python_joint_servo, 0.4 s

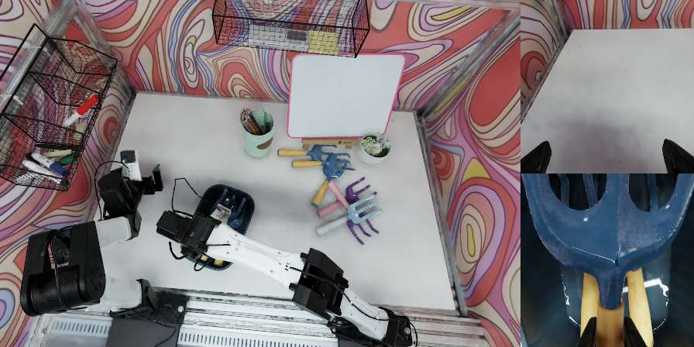R joints 72 137 124 -71 13 92, 193 150 76, 26 2 -97, -35 -93 -12, 21. L joints 18 92 24 43 10 9, 382 402 86, 89 13 -43, 12 -99 -6, 92. Camera 35 18 857, 42 2 -90, 9 -100 2
right.servo_j([1.248, 2.393, 2.167, -1.238, 0.231, 1.603])
right.gripper.move(0.021)
left.servo_j([0.317, 1.610, 0.421, 0.748, 0.168, 0.151])
left.gripper.move(0.092)

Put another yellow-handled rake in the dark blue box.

right.servo_j([1.250, 2.404, 2.005, -1.042, 0.230, 1.605])
right.gripper.move(0.000)
